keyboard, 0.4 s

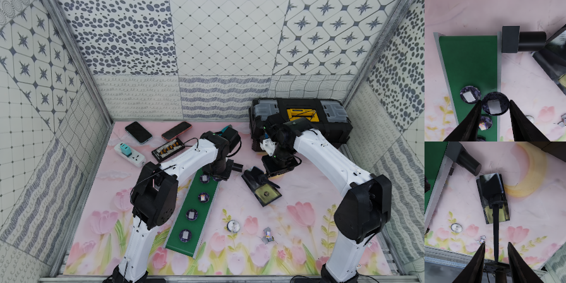R 219 721 449, -3 100 7, 95 0 33, 34. L 24 801 488, 4 99 16, 95 2 -32, 42. Camera 887, 0 77 64, 100 0 0

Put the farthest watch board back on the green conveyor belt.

L> a15 f2 w45 x11
